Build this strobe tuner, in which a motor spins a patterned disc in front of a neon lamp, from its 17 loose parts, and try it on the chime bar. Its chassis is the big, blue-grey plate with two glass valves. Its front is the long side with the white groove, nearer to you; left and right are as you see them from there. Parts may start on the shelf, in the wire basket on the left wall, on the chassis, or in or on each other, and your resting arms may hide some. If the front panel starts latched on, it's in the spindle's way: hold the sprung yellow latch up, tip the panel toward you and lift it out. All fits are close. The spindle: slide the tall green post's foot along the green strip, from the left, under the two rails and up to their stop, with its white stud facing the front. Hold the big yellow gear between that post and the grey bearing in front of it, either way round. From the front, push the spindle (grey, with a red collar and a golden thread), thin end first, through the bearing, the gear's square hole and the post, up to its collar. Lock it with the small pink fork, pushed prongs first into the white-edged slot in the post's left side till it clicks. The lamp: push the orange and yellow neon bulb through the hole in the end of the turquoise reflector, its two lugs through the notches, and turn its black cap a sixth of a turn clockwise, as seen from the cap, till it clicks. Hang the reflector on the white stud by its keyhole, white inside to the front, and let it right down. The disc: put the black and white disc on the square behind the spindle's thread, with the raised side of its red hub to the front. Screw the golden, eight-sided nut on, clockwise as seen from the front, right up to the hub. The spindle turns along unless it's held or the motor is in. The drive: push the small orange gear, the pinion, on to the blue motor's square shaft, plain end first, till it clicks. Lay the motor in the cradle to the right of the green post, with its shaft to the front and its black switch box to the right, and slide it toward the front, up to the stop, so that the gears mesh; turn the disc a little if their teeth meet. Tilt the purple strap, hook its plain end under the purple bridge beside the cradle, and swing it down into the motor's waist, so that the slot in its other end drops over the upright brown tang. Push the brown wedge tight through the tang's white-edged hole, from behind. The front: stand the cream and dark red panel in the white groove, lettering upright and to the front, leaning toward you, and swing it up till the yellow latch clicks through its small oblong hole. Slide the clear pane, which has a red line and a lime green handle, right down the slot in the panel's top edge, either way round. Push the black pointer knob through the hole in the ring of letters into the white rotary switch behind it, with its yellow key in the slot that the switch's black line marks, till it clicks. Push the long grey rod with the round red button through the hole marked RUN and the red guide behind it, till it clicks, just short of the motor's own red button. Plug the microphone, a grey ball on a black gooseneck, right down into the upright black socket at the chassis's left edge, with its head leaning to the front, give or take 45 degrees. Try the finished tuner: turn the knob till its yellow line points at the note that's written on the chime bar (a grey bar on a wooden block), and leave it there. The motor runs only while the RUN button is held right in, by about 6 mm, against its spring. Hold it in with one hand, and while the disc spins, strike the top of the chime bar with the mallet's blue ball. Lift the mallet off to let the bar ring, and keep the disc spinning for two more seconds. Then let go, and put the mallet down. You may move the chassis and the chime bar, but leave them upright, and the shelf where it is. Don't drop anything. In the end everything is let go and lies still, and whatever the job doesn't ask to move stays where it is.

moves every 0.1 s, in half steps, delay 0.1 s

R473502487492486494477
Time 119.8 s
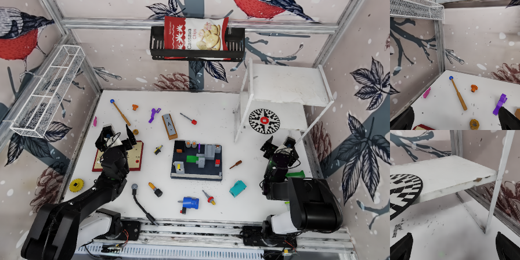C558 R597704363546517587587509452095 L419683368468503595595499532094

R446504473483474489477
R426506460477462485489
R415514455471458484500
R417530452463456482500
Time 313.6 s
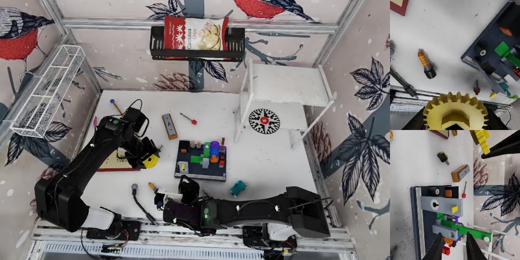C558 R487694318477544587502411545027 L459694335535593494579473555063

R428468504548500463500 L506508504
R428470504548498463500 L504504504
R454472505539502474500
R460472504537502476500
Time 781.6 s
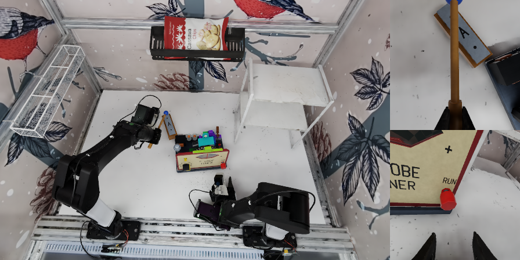C558 R534722328520529594595472488044 L455711376513588546597499475013

R508502492 L467582552506456500490
R510504497 L470570546506462500490
R504502500 L476562533504470500490
R502502500 L481558523504478502490
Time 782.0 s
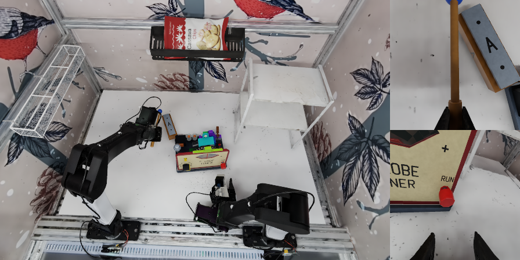C558 R534722327521529593595472487044 L453719383505586550600499493014

L483558513502484502490
L484558507500488502490
L484556503498492504490
L484552503496492504490
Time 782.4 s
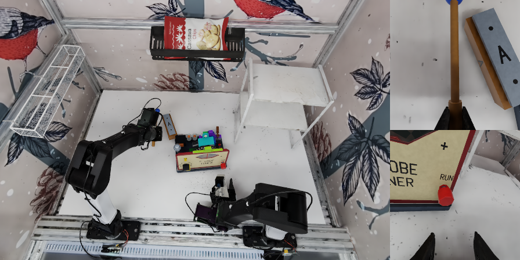C558 R535722327522529593595472486044 L452723385503585553600498498014

L484552501496492504490
L484552501496492504490
L484550499496494504490
L484546497496494504490
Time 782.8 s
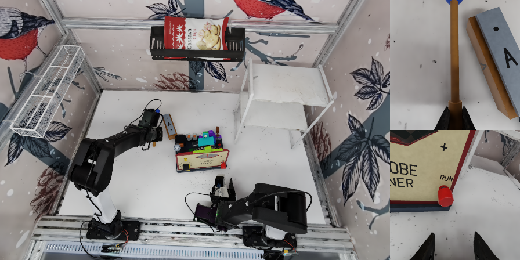C558 R535722327522529593595472486044 L452725387502585553600498500014

L484542495494496504490
L484540493494496504490
L483538491494496504490
L485538491494496504490
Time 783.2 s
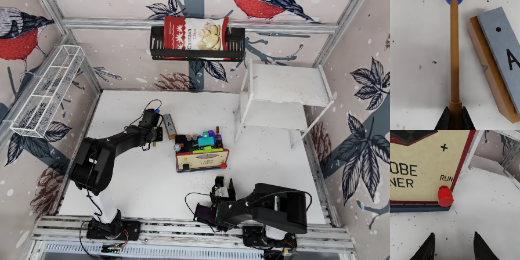C558 R535722327522529593595472486044 L452726387502584554600498500014

L483540491494496504490
L486534493494496504490
L490520497
L498504500
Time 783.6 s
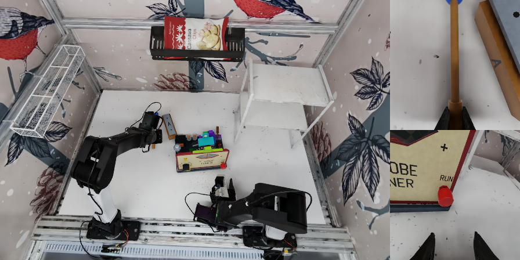C558 R535722327522529593595472486044 L450731386499586551600500502014

hold
hold
hold
hold
